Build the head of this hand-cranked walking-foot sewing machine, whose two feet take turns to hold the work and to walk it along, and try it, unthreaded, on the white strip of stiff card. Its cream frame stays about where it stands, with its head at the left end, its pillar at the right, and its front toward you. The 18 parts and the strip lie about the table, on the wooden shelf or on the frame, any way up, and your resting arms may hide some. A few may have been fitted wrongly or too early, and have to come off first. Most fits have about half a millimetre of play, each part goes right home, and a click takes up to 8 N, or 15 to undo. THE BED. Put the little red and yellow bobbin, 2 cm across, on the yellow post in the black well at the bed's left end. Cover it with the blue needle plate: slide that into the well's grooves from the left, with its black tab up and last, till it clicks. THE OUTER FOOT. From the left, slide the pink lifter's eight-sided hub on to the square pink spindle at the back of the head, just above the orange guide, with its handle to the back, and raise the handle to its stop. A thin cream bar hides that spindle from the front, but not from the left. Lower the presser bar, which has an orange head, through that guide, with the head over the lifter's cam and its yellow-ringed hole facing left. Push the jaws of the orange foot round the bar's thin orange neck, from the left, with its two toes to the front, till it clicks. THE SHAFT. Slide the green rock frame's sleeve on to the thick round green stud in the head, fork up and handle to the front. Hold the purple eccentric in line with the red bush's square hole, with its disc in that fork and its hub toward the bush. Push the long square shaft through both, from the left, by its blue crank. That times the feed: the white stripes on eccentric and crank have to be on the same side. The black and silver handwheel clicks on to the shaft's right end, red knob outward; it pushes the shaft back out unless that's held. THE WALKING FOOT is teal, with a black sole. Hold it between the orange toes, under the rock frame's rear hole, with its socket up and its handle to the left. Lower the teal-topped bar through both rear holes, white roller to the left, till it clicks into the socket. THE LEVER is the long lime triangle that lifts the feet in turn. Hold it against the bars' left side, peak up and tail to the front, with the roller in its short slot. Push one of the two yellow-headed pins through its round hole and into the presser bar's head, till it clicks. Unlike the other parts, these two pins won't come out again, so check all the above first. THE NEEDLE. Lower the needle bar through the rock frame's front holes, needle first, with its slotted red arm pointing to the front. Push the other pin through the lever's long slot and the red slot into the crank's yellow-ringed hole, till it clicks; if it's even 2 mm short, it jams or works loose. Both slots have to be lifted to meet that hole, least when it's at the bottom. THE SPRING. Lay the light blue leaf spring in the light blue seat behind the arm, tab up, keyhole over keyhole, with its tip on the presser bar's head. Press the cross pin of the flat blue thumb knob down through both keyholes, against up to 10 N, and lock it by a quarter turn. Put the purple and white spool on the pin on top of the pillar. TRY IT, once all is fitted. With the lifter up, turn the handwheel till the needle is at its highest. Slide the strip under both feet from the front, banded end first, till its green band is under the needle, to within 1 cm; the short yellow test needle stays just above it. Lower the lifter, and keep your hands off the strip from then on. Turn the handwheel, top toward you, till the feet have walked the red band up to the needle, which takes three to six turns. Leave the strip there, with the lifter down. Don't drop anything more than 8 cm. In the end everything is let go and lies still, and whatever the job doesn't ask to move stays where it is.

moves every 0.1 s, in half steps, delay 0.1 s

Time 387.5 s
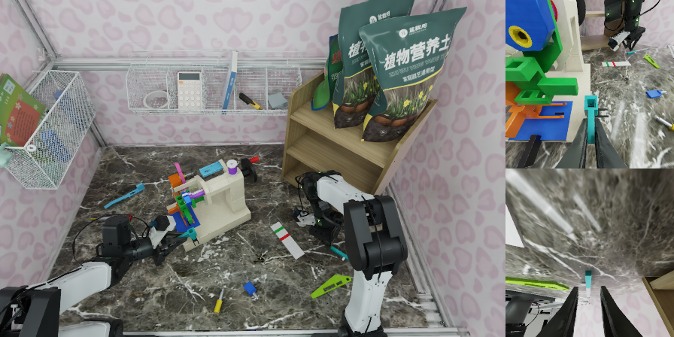C550 R566713347526594478559502580031 L453694347578539548553498415008

R510526500502500502500
R512524498
R513524494498500500500
R512524490
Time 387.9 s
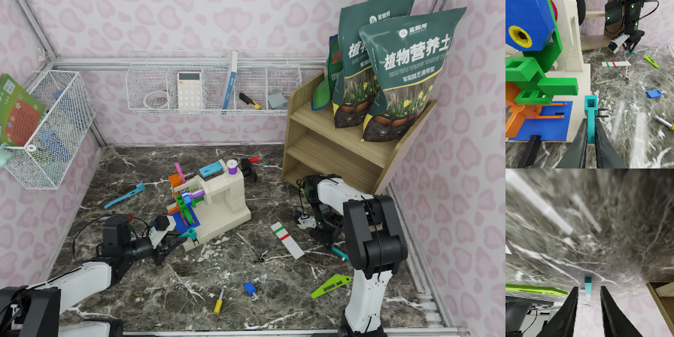C550 R567716346526594478560502580031 L453694347578539548553498415008

R513524492
R511520492
R509514496
R506510501
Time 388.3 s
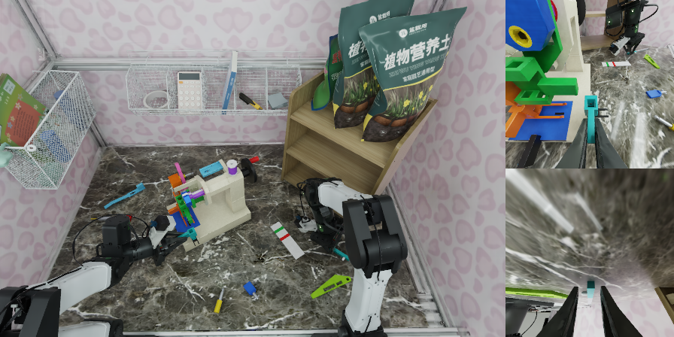C550 R567718345527594477560503580031 L453694347578539548553498415008

R506508501
R506508501
R506508499
R506506501
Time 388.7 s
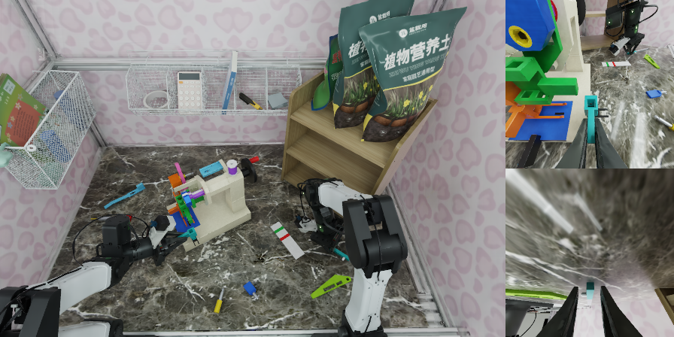C550 R568719345527594477560503580031 L453694347578539548553498415008

R504504501
hold
hold
hold
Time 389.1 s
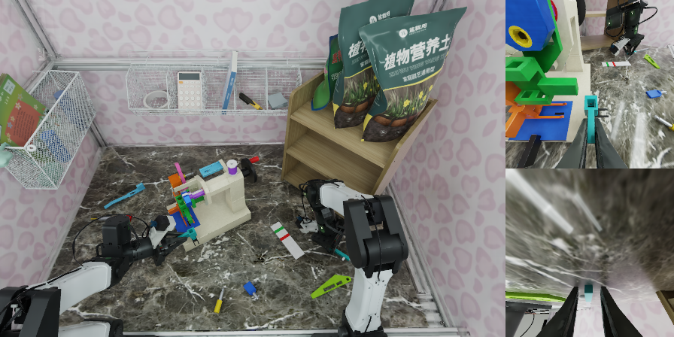C550 R568720345526594477559503580031 L453694347578539548553498415008

hold
R500498500498500500470
R500498500498500500470
R500498500500500500489
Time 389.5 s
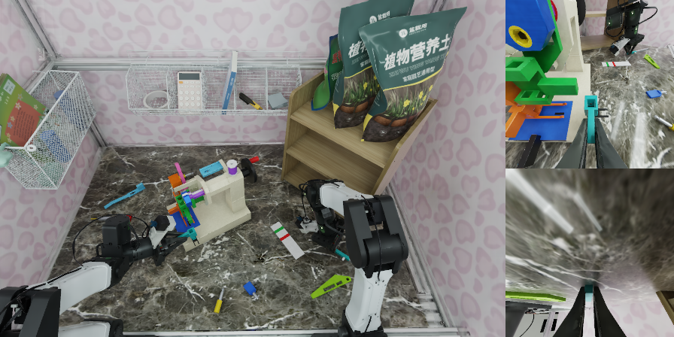C550 R568720345526594477559503581011 L453694347578539548553498415008

R498498500500500500491
R498498500500500500491
R500498500500500500491
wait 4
R501484492496502499491 L497498517504500499493
R501470484492502499491 L494498534510498498493
R492444489496500499491 L493504542508498499493
R481420497502500500491 L491500548510498498493
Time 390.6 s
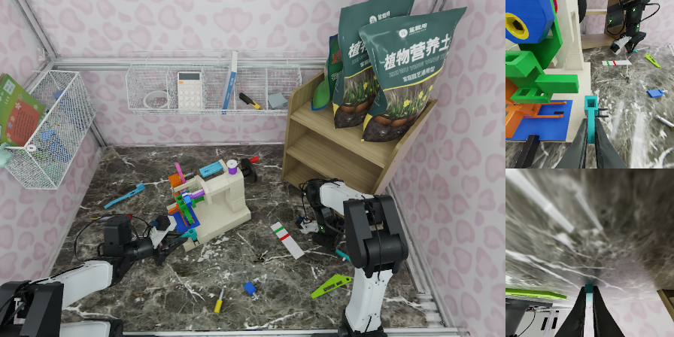C550 R569718344526593476559504580010 L453696348578540548553497415008

R457420510512498500492 L489490549512500498493
R434432516516494501491 L486486547512502498493
R424450516519494503491 L487486539510502498493
R419458511517494505491 L488486535510504498493
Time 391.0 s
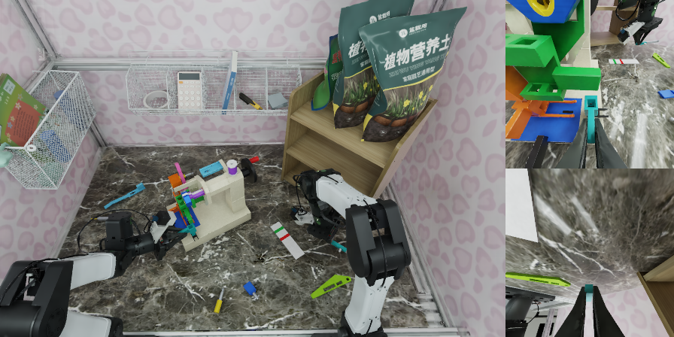C550 R562708348527595483556499583010 L451698354577540549555496417008

R418456509520496507491 L489488530508506499493
R416452509522496508491 L487490531508506499493
R413450504522496510491 L487492531506506499493
R414450499520496511491 L489494527504506497493
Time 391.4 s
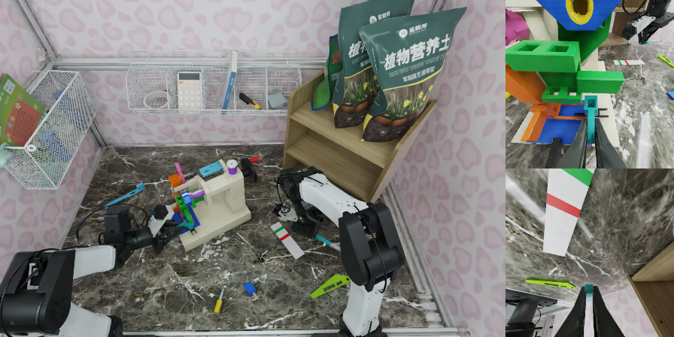C550 R550704350526596494550492586010 L448697358577539551556498417008

R416450495518496511491 L489496527504506497493
R417450489517494513492 L487494527504506497493
R416448485517494515491 L487494527504506497493
R419446480515494517492 L487492529506506499493
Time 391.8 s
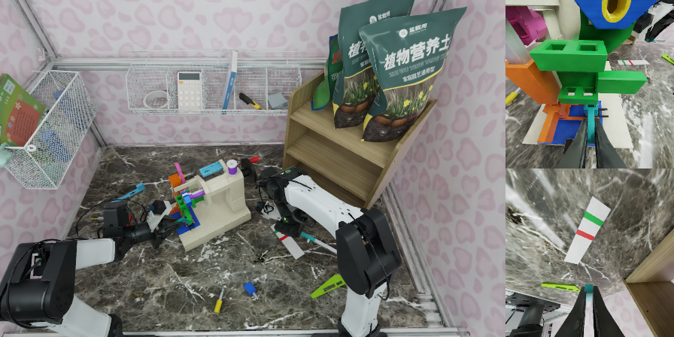C550 R538699351523597503546486588010 L447698362577539551556498417008

R419442478516494519491 L488498525504504499493
R420442474514494520491 L489504520
R422442472514494520491 L491508518
R421442468512496520491 L494504513
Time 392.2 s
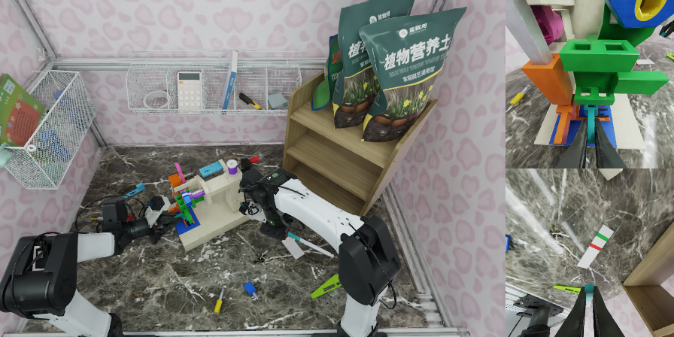C550 R524691348516598512540483590010 L444698366577539551556499417008

R422440464512496522492 L496498511504504497493
R426440463510496523491 L498494509506504497493
R428436460511496524491 L497494507506504497493
R427434458509496527491 L499494506506504497493
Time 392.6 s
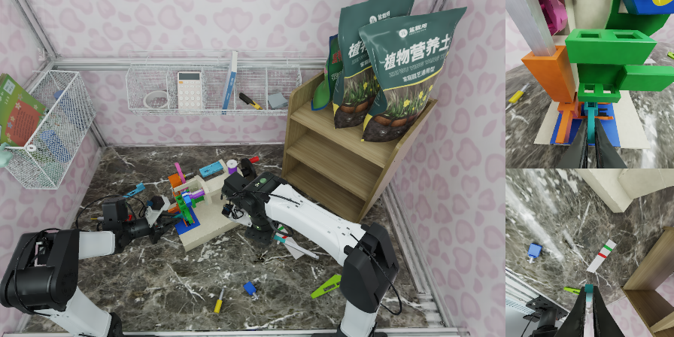C550 R513685343507598518536481591010 L444699367577539551556498417008

R429436458509496527491 L499494506506504497493
R429434456507496527491 L499494508504504499493
R429432456507496529491 L499494506
R429432456507496529491 L501494504
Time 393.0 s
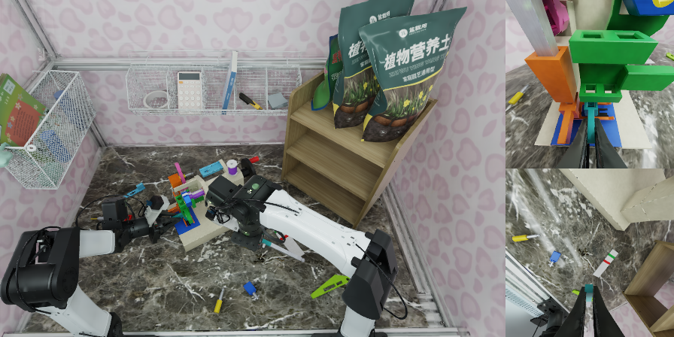C550 R502677337497598522533481592010 L444699367578538550555499416008

R429432456508498531491
R429428458506500533491 L501502496
R428426460507500535491 L499502496
R423426467507504539491 L499502496
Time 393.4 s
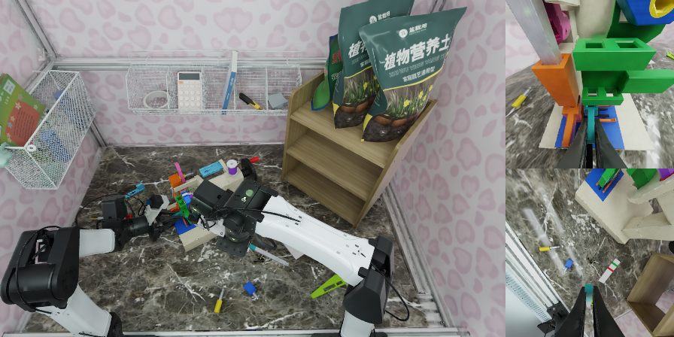C550 R492668331485596525532481593010 L444698368578537550554500416008

R420428472507504539492
R416430477507506539491
R407430491510510543491
R401438502510514545491
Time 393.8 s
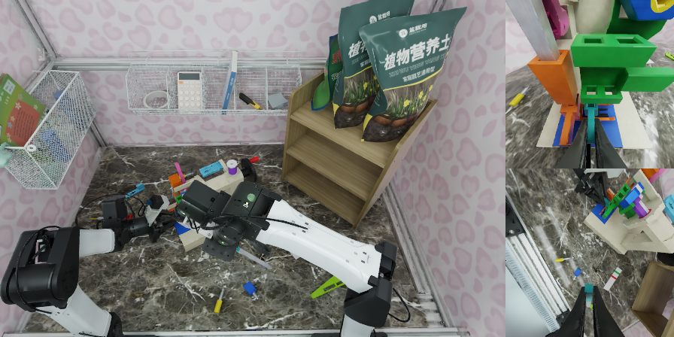C550 R482658326471591528535482592010 L444699367578538550554499416008

R404448510510514541491
R403446526512518545491
R399440539515522548491
R410446539514520544491
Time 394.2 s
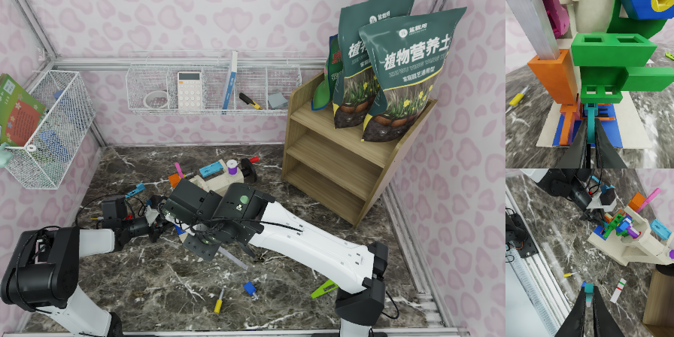C550 R471653326460585533542485590010 L444699367578538550554499416008

R412446551517524546491
R412444561519526545491
R421446557518524541491
R421444569520526545491
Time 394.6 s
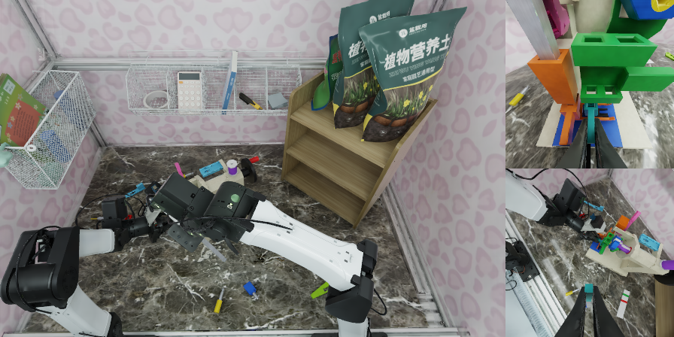C550 R462649332452577542552486584010 L444699367578538550554499416008

R427444579521528547491
R435446575520526543491
R436444585522530545491
R438440593525532546492
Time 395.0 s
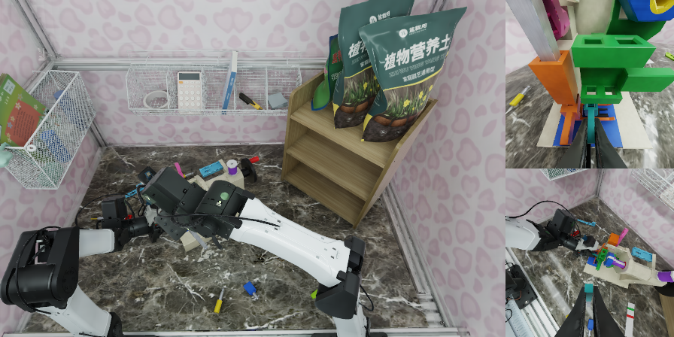C550 R455647341449568552562488578010 L444698367578538550554499416008

R445440579522526543492
R451436586524528544491
R454432592527530546492
R461436574524524540491
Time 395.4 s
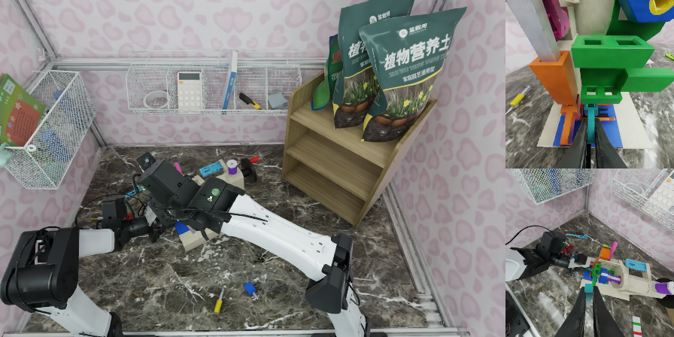C550 R449645352449559563572489569010 L444698367578538550554499416008

R462440570523524538491
R467440565523522536491
R469442552520518533491
R475446551518518533491
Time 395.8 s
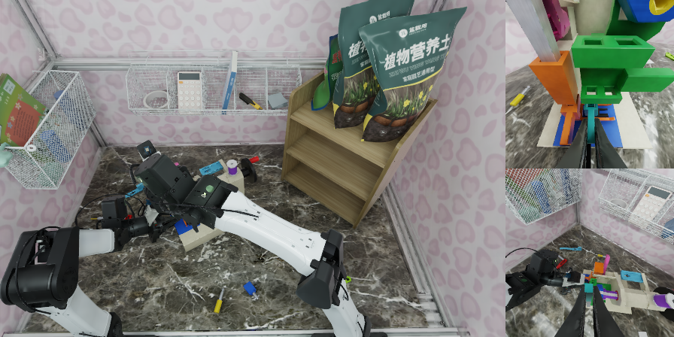C550 R446643360450549571578490561010 L444698367578538550554499416008

R476446549518516533491
R481446550518514533491
R485450550518512531492
R487454541515510528491
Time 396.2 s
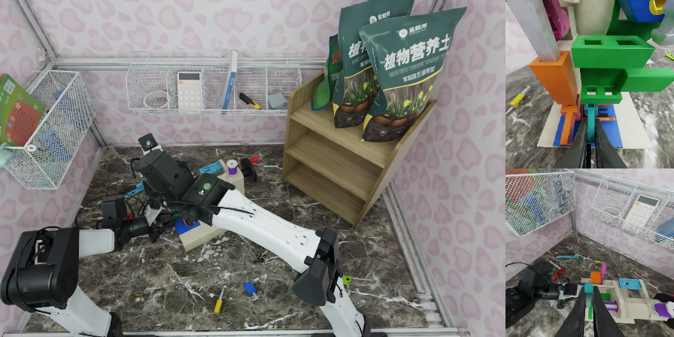C550 R445641365452544576582491557010 L444698367578538550554499416008

R490466532512508522491
R492478524510506519491
R495486519507504515491
R501486518507504515491
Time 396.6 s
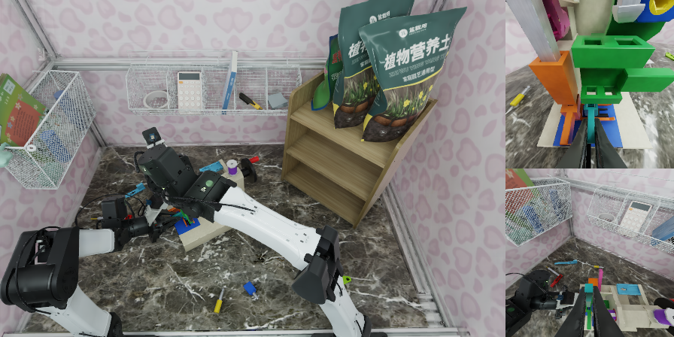C550 R445640370452540578584493554010 L444698367578538550554499416008

R503474518507504517491
R505474513507502515491
R502474512506502513491
R501474508506502513491
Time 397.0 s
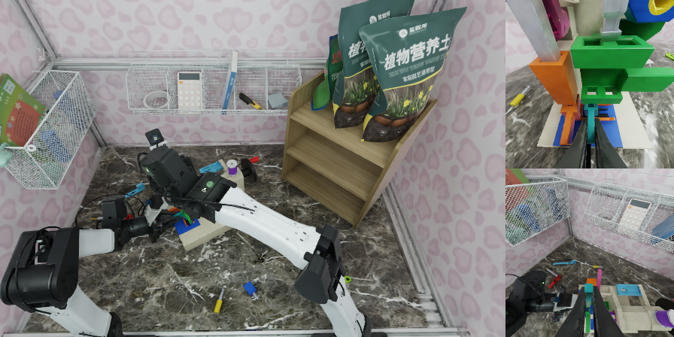C550 R446641371452539579584494554010 L444698367578538550554499416008

R501474508506502511491
R501474508506502511491
R499474508504502511491
R501474508504502511491
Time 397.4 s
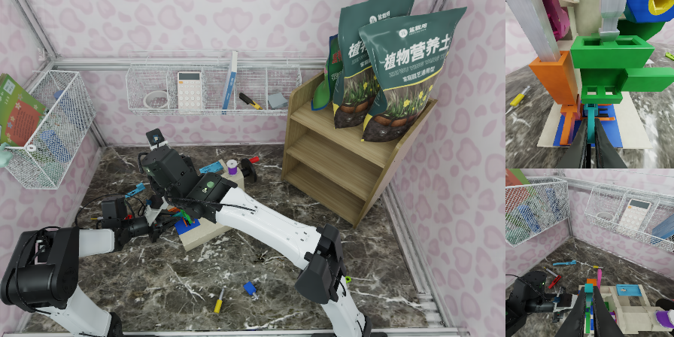C550 R446641371452538579584495553010 L444698367578538550554499416008

R499474504504500511491
R496476501504500509491
R495476495504498509491
R497478494503498508491
